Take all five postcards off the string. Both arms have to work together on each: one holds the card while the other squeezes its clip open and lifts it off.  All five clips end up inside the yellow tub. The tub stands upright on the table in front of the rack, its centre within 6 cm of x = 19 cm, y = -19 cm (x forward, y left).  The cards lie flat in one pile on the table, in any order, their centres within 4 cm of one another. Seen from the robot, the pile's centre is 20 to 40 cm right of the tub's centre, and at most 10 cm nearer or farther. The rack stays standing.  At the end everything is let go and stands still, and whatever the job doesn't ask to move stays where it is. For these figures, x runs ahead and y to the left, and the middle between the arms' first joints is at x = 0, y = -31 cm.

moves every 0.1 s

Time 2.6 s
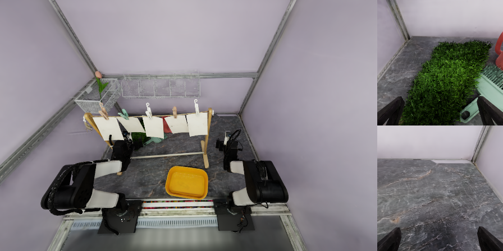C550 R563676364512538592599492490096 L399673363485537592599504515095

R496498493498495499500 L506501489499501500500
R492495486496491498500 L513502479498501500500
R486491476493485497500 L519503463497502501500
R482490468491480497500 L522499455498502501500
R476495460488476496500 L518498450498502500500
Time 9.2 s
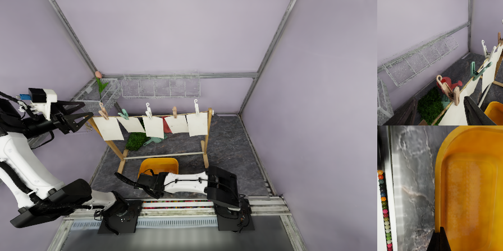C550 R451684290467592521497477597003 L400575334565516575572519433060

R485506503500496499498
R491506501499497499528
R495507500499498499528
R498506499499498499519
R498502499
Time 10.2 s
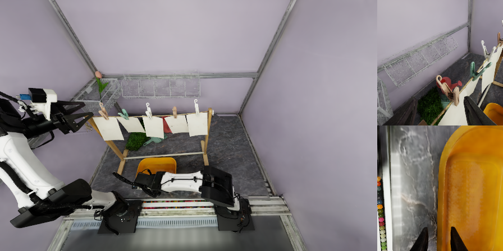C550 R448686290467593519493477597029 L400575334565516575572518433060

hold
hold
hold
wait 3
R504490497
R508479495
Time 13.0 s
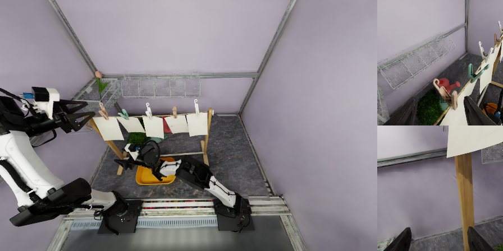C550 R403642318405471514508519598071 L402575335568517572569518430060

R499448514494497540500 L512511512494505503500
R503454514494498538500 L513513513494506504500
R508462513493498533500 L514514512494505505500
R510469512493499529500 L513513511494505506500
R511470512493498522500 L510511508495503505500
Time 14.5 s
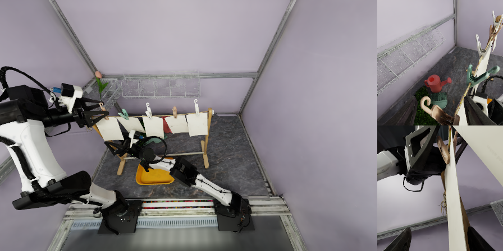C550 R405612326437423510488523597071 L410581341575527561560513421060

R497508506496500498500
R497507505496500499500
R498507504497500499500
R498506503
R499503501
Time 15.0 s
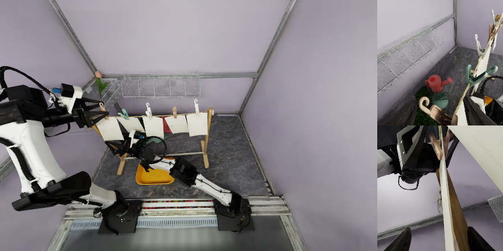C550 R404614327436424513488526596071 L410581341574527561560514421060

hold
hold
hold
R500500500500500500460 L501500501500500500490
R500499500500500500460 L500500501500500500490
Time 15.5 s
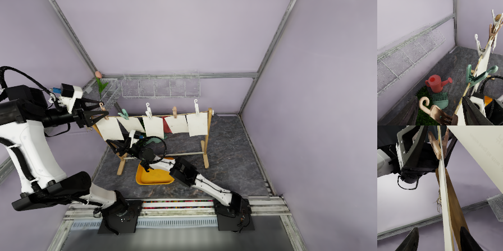C550 R404614327436424513488527596042 L410581341574527561560515421053

R500500500500500500460 L500500500500500500494
R500500500500500500468
R500500500500500500477
hold
hold
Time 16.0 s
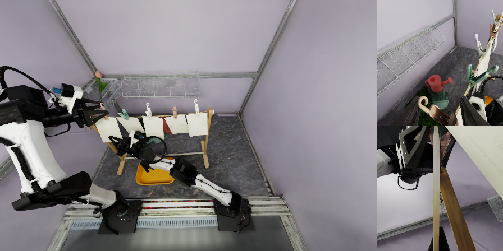C550 R404614327436424513488527596002 L410581341574527561560515421050

hold
hold
L502500497500501500493
R500500501 L503501495500501499493
R500500502 L506501492500502499489
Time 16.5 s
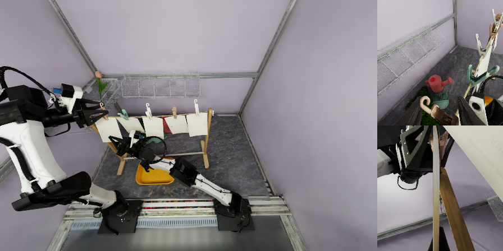C550 R404614327436425513488527596001 L411581340574527561559515421043

R500500503 L507502490500502499492
R500499502 L507501491500502498479
R500499502 L505502494499501498482
L503501497500501498480
L500502500499501498488
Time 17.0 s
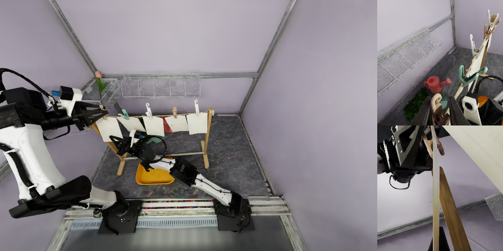C550 R404615328435425514489528596001 L413580337575526561558517421020

R501497500 L499502501499501498489
R501496499 L500502501498501498491
R501496499 L501498501499501497491
R501497499 L500495500499500497491
R500500499 L500488500500500496490
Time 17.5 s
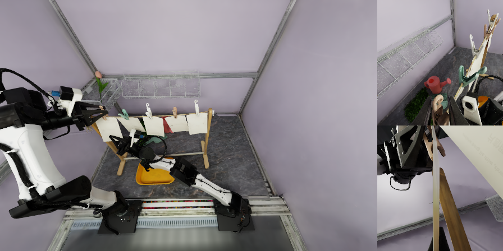C550 R404614328436425514489527596001 L413580337575526561558517421020

R500503499 L501482499501499496490
R500505498 L502479498502500496490
R500507497 L503480496503500496490
R500506497 L502485498502501496490
R501504497 L500493500500501496490
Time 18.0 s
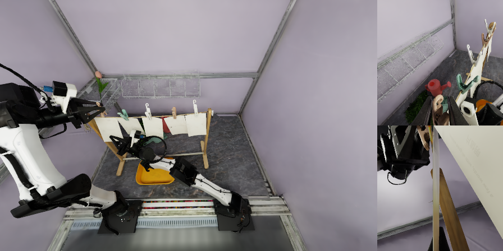C550 R404615328436425514489527595001 L413575336575524562559518421020

R501503497 L499495501500500497490
R500503497 L499498501499500497490
R500503497 L499499502499500497490
R500503497 L499499502
R500503498 L498499502
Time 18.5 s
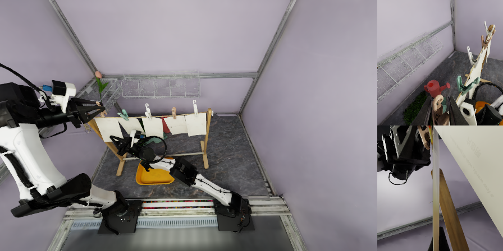C550 R404615328436424514488527596001 L413575337576523561559516421020

R500503498 L499497501
R499504498 L499498500
R499504499
R499502500
hold
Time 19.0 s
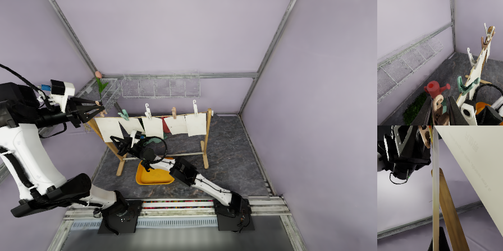C550 R404616328436424514488527596001 L413574337576522561559515421020

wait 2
R500507491
R501514481500500498499
R502517475498500494499
R504504469497499493499
R515480464496498494499 L501497492499496501490
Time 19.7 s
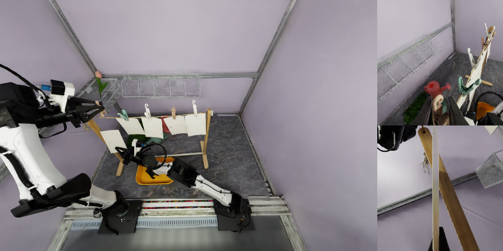C550 R401636324424437517492535593001 L413574337576522561559515421020

R525461464495498496499 L502493484499493502490
R534462465492497495499 L508499474496488504490
R538472469490497494499 L513507467493485506490
R546483473487497491499 L518528467489484507490
R551490477485498489499 L518543473486485508490
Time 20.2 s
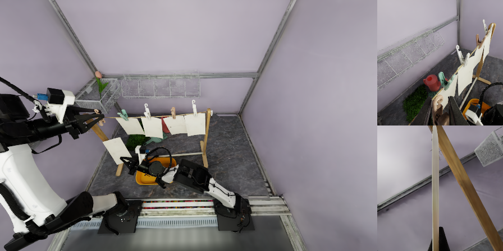C550 R412638311412456520496548588001 L418575326568527569568515428020

R560493479483498487499 L515562483483487509490
R565492480482498487499 L510571491482487510490
R572495482481498487499 L506579497482488511490
R576500485481498487499 L504580499484488512490
R579506491480499487499 L503579501486488512490
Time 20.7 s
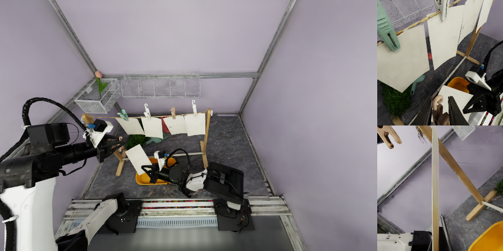C550 R443645302404489524510569572001 L429607314560552560570501429020

R580511495480499486499 L502578503488489512490
R580515499479499487499 L501576506489489512490
R579519499479499487499 L501576508489489512490
R576526498478499487499 L502576510489489512490
R574532496477499487499 L503576510490489512490
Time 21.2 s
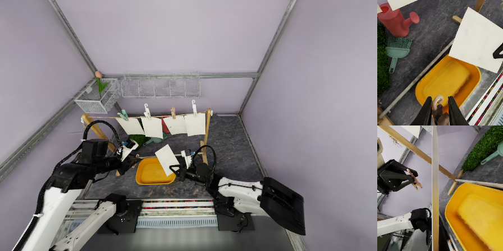C550 R477651305405512529526582552001 L435642310551573546572494431019

R569539493475499487499 L503575512491489513490
R566545490474499487499 L503574514491489513490
R558554485471498486499 L501571517491489514490
R553560480468497486499 L500570519491488514490
R536559475468493487499 L498562518492489514490
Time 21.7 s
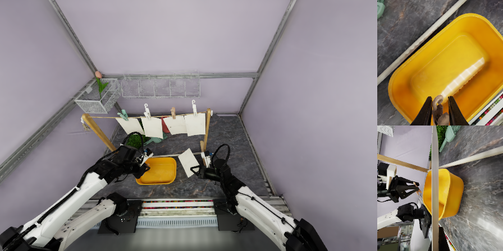C550 R502666307411534531541588524001 L437671310536588531577491436019

R523553472471490490499 L496554517494490513490
R509540474478488493499 L494542516497492511490
R503529479485489496499 L494536514498493510490
R499512487493491499499 L494526510499495509490
R497500494499493502499 L495518508499496508490
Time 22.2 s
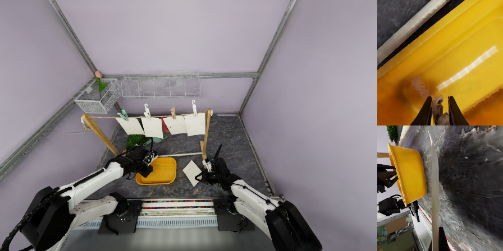C550 R509686300417554509554584494001 L436690313521596520583494444019

R497495499502495503540 L496510505501497506525
R497494500503496503540 L496507503502498505525
R497492501504497503540 L497504503503499504517
R496490502505497503523 L496504501502499504500
R496490503505498503515 L495504500501499504500
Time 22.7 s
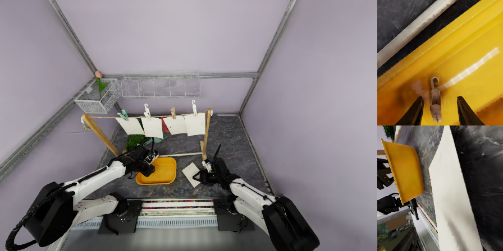C550 R509687299417555506555584493060 L436691314520596521583495445043

R496490503505498503500 L495505498501500504500
R497490503505498503500 L495505498500500504500
R497490503505498503500 L495505498500500504500
R497491503504498503500 L495504498500500504500
R497494502503499502500 L496503498
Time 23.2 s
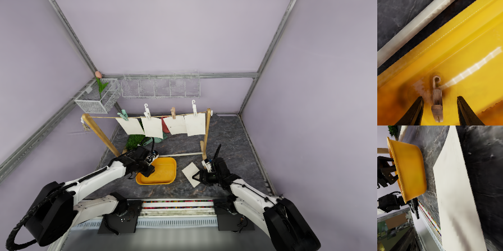C550 R509686299416553506553585496061 L435692314518596521584497445043

R498495502 L498502499
R499496503
R499497503
R499499502
hold
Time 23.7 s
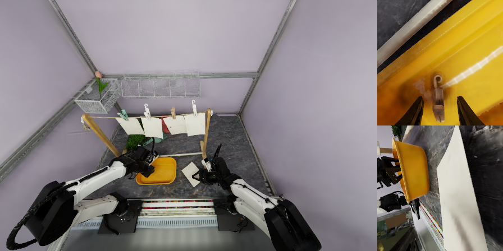C550 R508684300415552507552585498061 L435693314516596522584498445043

hold
hold
hold
R506501500 L500492499502501498500
R511501499 L500484498504502496500
R519501498499500498500 L498471497507503493500
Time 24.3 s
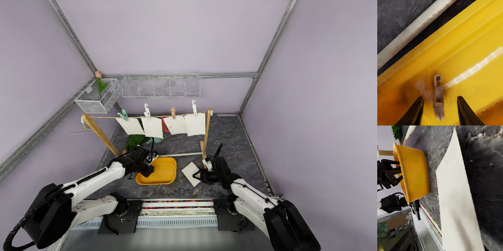C550 R510684301415552509552585498061 L435690314518595524583498445043

R523501494 L497462495509505492500
R526501490499497497500 L495454494510507491500
R528502485498495497500 L494449494510508491500
R528502482497494497500 L493441496512509491500
R526502480497494498500 L494436496513510490500
